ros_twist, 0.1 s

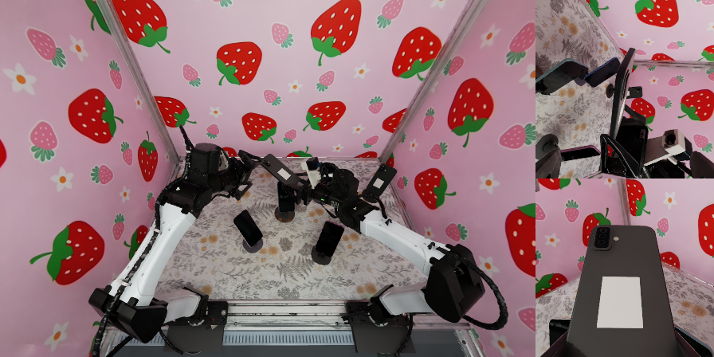R 350 -12 303, 55 82 -18, 80 -57 -17, 72. L 323 113 382, 62 -65 -43, 23 -38 90, 95. Camera -114 70 888, 63 0 -77, 0 -100 0

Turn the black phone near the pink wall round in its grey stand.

right_twist: {linear: {x: -0.017, y: 0.013, z: -0.019}, angular: {x: -0.51, y: -0.52, z: -0.04}}
right_gripper: {position: 0.060}
left_twist: {linear: {x: 0.006, y: 0.005, z: 0.027}, angular: {x: 0.34, y: 0.39, z: 0.42}}
left_gripper: {position: 0.096}
